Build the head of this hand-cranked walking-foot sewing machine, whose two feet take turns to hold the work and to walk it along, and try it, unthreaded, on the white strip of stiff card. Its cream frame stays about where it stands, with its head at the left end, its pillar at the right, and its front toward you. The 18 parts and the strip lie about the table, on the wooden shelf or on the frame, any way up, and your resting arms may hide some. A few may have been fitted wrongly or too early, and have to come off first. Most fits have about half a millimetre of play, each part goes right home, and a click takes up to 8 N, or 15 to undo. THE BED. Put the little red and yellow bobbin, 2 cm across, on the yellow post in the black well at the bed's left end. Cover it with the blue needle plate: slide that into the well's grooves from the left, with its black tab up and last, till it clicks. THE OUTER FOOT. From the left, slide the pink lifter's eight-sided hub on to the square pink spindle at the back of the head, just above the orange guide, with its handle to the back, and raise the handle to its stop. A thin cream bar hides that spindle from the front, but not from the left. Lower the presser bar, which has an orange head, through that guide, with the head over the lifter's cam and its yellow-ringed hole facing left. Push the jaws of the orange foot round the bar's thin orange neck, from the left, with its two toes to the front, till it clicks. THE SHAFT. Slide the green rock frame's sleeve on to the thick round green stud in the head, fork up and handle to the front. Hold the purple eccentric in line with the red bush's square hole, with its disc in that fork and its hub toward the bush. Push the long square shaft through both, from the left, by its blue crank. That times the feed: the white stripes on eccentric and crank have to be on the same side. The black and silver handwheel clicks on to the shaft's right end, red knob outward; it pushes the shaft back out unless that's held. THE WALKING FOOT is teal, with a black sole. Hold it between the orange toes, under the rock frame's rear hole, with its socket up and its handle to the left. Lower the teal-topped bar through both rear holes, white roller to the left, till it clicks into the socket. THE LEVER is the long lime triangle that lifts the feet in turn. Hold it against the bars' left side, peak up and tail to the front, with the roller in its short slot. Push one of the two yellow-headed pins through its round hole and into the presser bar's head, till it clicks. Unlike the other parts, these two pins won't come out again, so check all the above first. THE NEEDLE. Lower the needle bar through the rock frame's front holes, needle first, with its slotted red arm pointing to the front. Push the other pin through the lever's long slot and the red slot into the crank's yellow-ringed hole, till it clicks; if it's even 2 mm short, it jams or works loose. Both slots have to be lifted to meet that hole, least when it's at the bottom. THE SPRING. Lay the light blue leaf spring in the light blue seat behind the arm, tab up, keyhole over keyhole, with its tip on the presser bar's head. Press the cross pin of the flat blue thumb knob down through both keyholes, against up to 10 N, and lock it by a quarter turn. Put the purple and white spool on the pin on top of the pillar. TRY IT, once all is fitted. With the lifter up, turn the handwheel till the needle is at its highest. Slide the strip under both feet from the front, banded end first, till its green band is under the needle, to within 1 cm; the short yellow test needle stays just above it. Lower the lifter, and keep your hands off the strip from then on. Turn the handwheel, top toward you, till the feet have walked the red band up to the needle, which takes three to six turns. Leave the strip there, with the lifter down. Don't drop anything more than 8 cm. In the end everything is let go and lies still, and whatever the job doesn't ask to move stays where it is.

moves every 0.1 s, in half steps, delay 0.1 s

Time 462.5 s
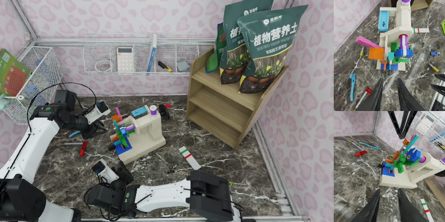C550 R451685332470534589577454544037 L439662364547581535558502418028

R512576465508498476500 L506488479479500516500
R513560483507500480500 L505494481482500511500
R515550495505502483500 L506494487485500507500
R516548497503502483500 L509490496491502504500
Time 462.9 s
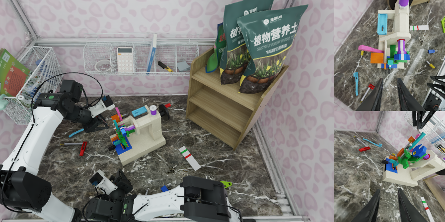C550 R451689327469533589574450544037 L441658365542585531556502417028

R516550497503502481500 L511490496492502503500
R516552497503502481500 L509492494492502503500
R513546495501502484500 L509494494494502503500
R509532496500500488500 L509496494494500501500
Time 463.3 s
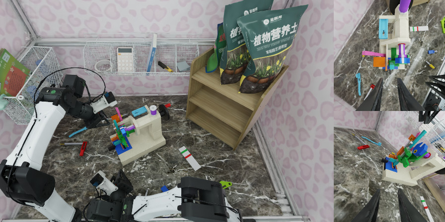C550 R451691327471532590574448543037 L443655368541586530554503416028

R506512497 L509496492494500501500
L509492496494500501500
L505496493494500501500
L502502489492500501500
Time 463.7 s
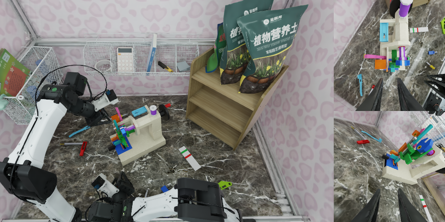C550 R453695327473534590571444543037 L445653369541586531554504416028

L499506486492500501500
L499506486492500501500
L500504488492500501500
L502504487494500501500
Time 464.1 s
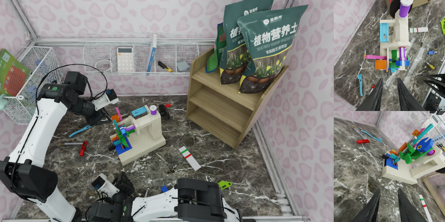C550 R453695327473534590570443543037 L445653369541586530554504416028

L500504490
L501504492
L501502494
L501502496
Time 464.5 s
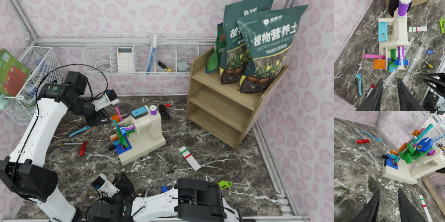C550 R453695327473534590570443543037 L445654368540587528553503415028

hold
hold
hold
L506512509504498499500
L514522520510498498500
